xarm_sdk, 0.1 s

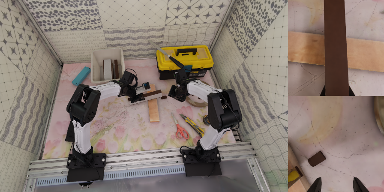R 355 -201 62, 30 14 -94, -38 -89 -25, 45. L 359 -3 57, 12 -63 -76, -98 -18 0, 22. Camera -158 9 920, 52 -2 -85, -4 -100 0
right.set_servo_cartesian([355.1, -201.1, 61.7, -164.9, -12.2, -26.6])
right.set_gripper_position(414)
left.set_servo_cartesian([359.2, -3.4, 56.6, -179.7, -40.1, -79.8])
left.set_gripper_position(202)

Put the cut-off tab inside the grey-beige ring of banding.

right.set_servo_cartesian([369.0, -193.2, 61.0, -167.7, -5.8, -39.7])
right.set_gripper_position(417)
left.set_servo_cartesian([359.2, -3.4, 56.5, -179.7, -40.1, -79.7])
left.set_gripper_position(0)
